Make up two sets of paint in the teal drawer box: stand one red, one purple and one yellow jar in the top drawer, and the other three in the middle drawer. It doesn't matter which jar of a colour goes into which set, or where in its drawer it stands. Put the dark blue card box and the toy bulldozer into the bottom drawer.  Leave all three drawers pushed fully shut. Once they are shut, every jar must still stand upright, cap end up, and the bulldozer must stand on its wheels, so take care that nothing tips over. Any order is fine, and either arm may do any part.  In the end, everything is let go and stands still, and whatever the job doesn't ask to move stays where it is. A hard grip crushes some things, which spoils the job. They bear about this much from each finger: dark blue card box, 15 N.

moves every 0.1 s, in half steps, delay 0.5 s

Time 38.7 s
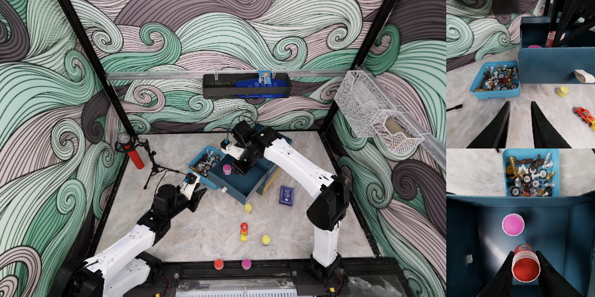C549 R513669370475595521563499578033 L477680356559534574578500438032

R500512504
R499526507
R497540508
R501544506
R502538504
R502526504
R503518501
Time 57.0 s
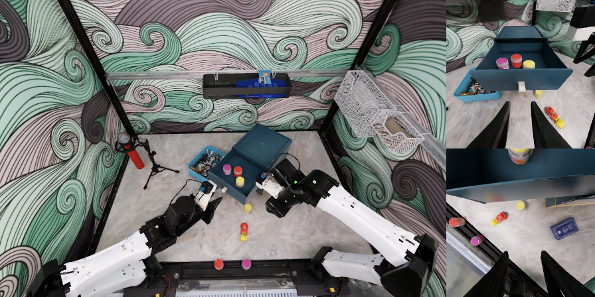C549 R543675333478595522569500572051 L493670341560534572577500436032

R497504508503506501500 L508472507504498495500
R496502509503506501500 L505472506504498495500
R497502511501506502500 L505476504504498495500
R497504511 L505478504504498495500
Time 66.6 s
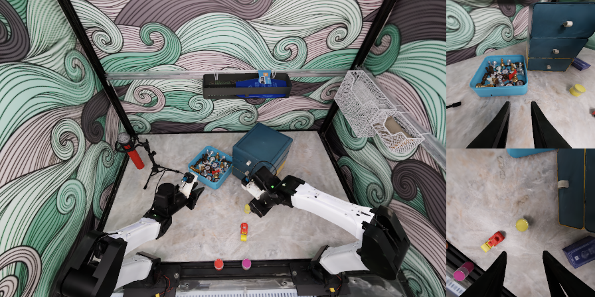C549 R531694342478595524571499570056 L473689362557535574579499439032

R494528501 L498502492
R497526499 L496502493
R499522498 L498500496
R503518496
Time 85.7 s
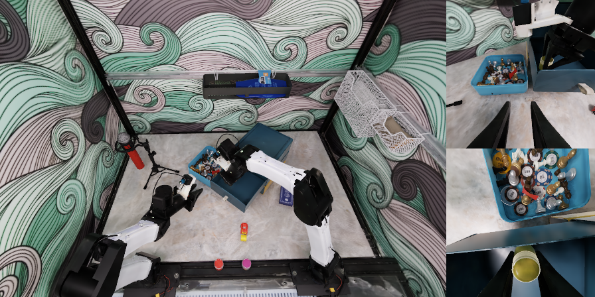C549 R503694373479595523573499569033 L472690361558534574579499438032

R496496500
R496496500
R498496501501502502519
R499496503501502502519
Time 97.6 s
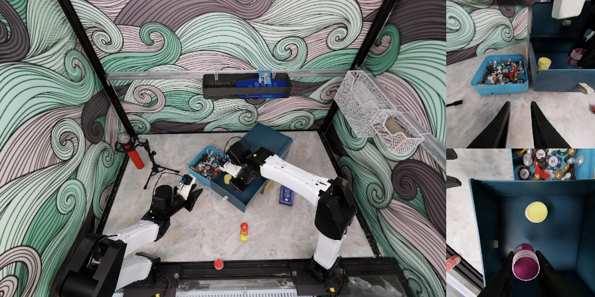C549 R511685360479596519564499577034 L471690361558534574579499439032

R489504513505500506490
R491502509
R495500507
R496498505
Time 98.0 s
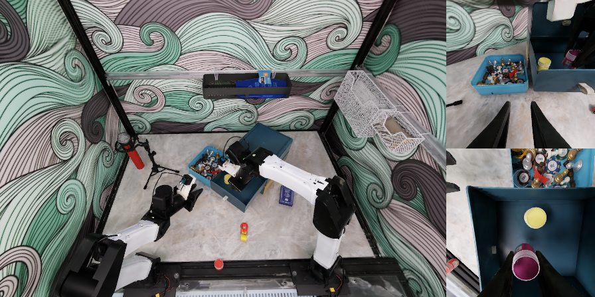C549 R510686362477595520563499577034 L471690361558534574579499439032

R497498504
R497498504
R499498503
R497496504
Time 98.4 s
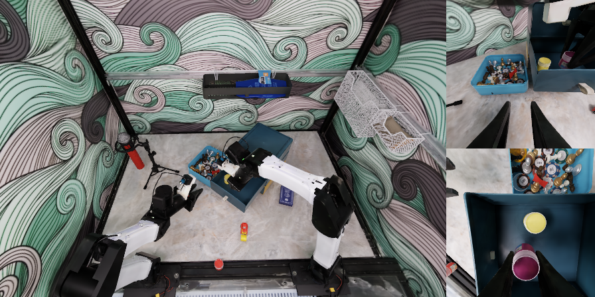C549 R509687363476595521563499577034 L471690361558534574579499439032

R498496501
R499496498
hold
hold
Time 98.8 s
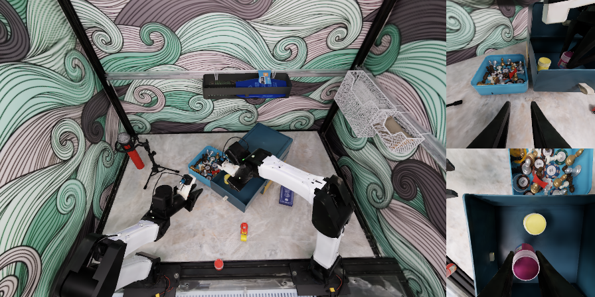C549 R509687363475594522564499577034 L471690361558534574579499439032

R499496498
R500496500
R500496500
R500496500
R500496500
R500496500
R500496500
R500496500
R500496500
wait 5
R499502503
R500508504
R499522507
R498536510
R499540507
R497538508
R495528507
R497524506
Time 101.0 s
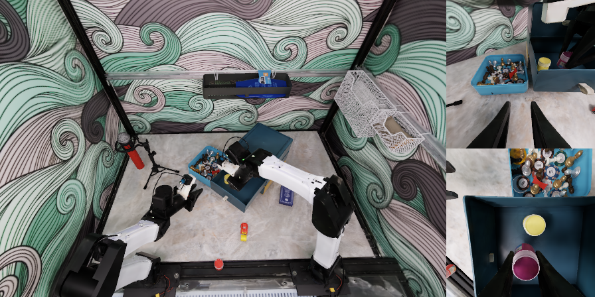C549 R508687364475594522563499577034 L471690361558534574579499439032

R498524505
R499524503
R501522502
R501522502
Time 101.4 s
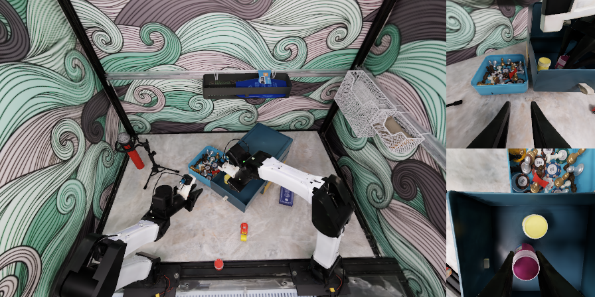C549 R509690364474594522563499577034 L471690361558534574579499439032

R501522502
R501518502
R500514500496500497519
R500506500499500498519
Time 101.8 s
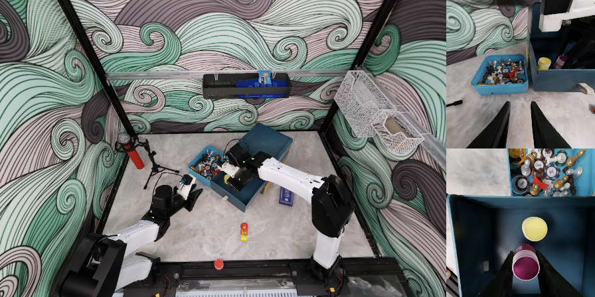C549 R508690364473594523563499577034 L471690361558534574579499439032

R500500500500500500517
hold
hold
hold
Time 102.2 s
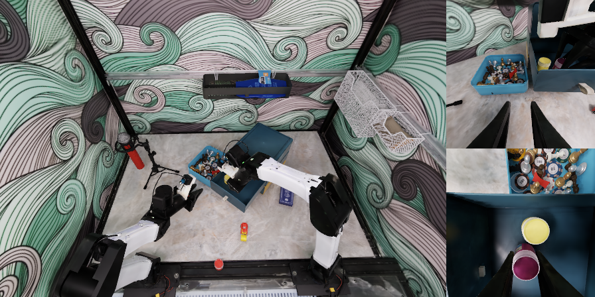C549 R508693365474594522564499577034 L471690361558534574579499439032

R502486499
R502474499
R503442494
R505408493500498500500
R513388473499498498500
R528386449498496496500
R533410417494496492500
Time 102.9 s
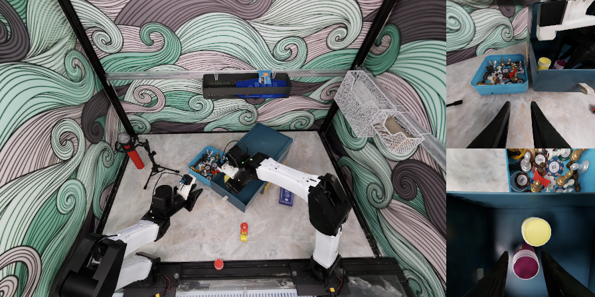C549 R508694365475594522564499577051 L471690361558534574579499439032

R527424402494496492500
R515442413497496495500
R501460416497500495500
R495476417497504495500
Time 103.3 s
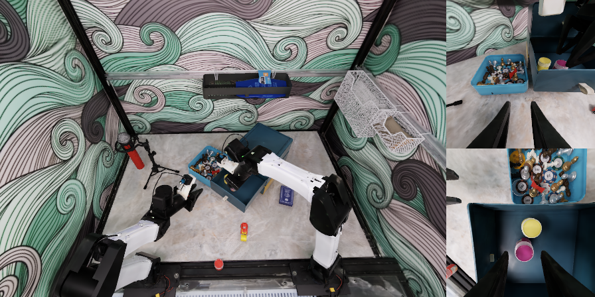C549 R508684365475594521563499577051 L471690361558534574579499439032

R491486410497504495500
R488496405497504495500
R487500412500506496500
R486502417500508496500
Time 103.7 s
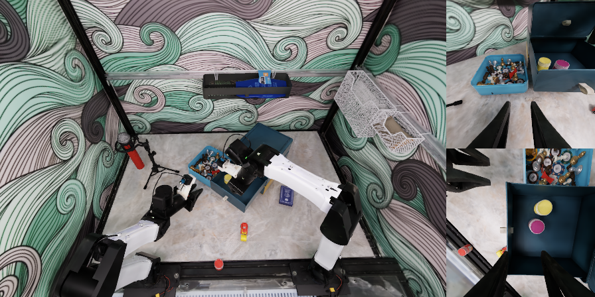C549 R510675352476596517559500580051 L471690361558534574579499439032

R486510422501510497506
R487516423501510497506
R489520427502510499500
R485520429503508501500
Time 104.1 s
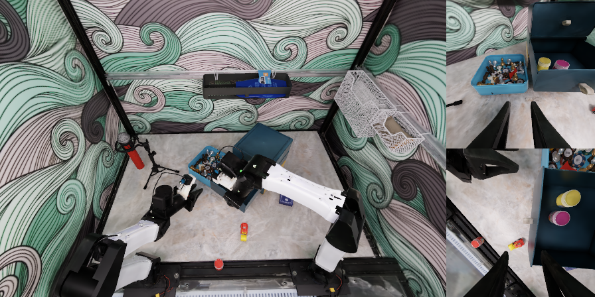C549 R506675338479597513557501582051 L471690361558534574579499439032

R482520432504508503500
R483522434504508503500
R482524435504508503500
R482528435504508503500
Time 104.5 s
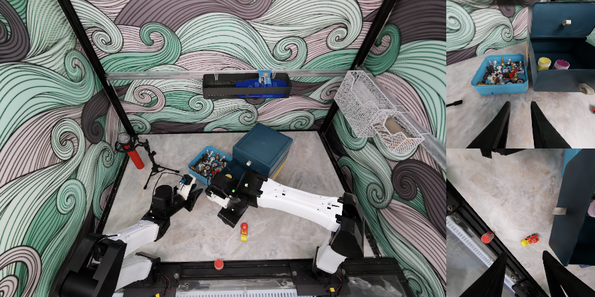C549 R503681324483598510556501583056 L471690361558534574579499439032

R481530438504508503500
R486522460505510502500
R488522468504510500500
R488524473504510498500
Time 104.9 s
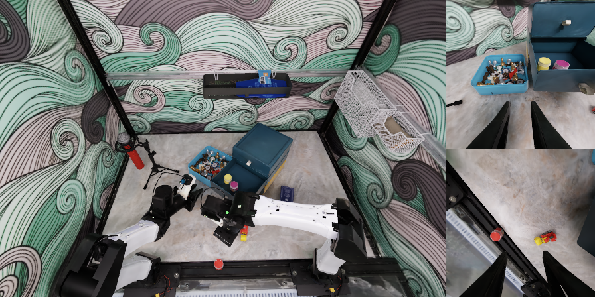C549 R500687311485599509555501583056 L471690361558534574579499439032

R491526471504508498500
R494524471504506495500
R498518479505504497500
R497514486505506497500
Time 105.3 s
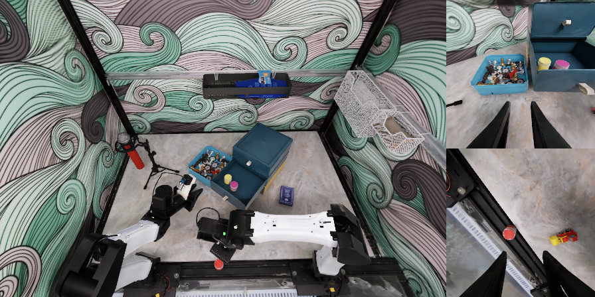C549 R497691301484598508555502584056 L471690361558534574579499439032

R499508494505506497500
R501510493505504497500
R501510493505504497500
R501510488505504497500
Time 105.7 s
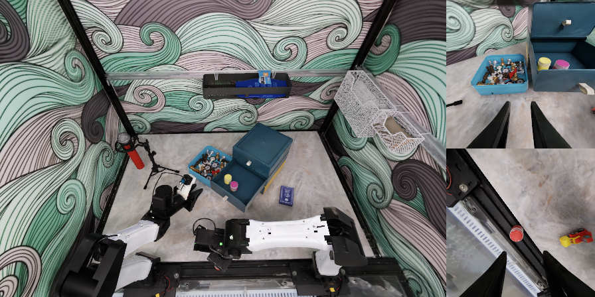C549 R496695296485599508556502583056 L471690361558534574579499439032

R501512488505504497500
R503510492505504497500
R504506498505504497500
R505504502505504497500
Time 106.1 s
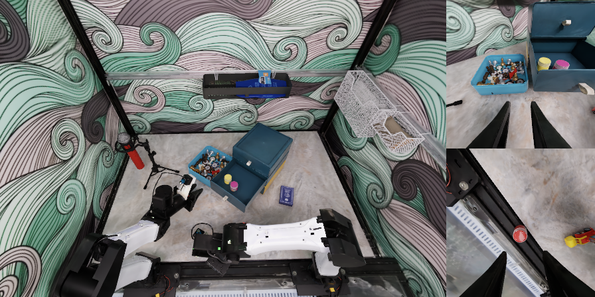C549 R495696294485599508556502583056 L471690361558534574579499439032

R506504503505504497500
R506504503505504497500
R506504503505504497500
R505504502505502497500
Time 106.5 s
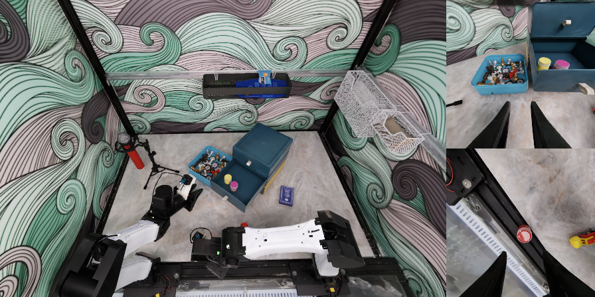C549 R494697292485599507556502583056 L471690361558534574579499439032

R505502502
R505502502
R504502503
hold
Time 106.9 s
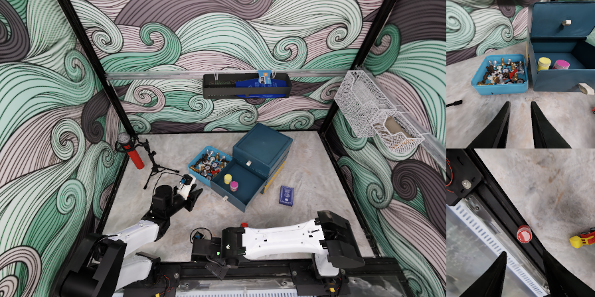C549 R494698292485599508557502582056 L471690361558534574579499439032

hold
hold
R502510499
R500520500
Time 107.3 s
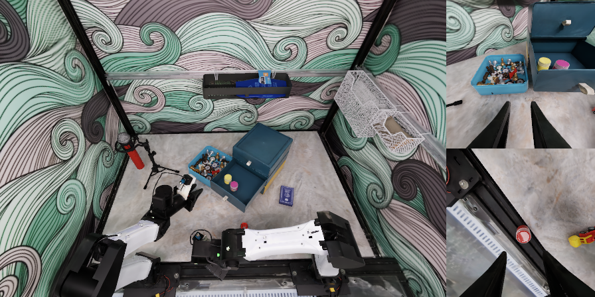C549 R494698292486598510557500582056 L471690361558534574579499439032

R496546500
R488566502
R481570503
R473564505499498507500
R469540505498498510500
R469526505499498512500
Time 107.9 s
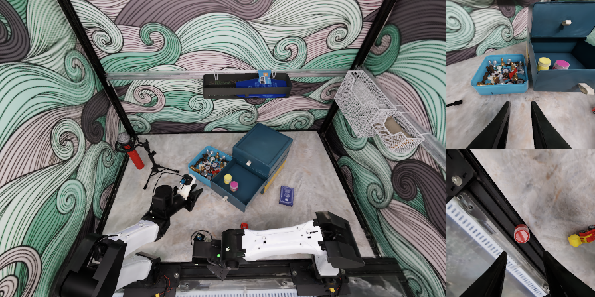C549 R496700292488599510557499582056 L471690361558534574579499439032

R476510501498498510500
R483504502499498507500
R487500500498498505500
R489498501
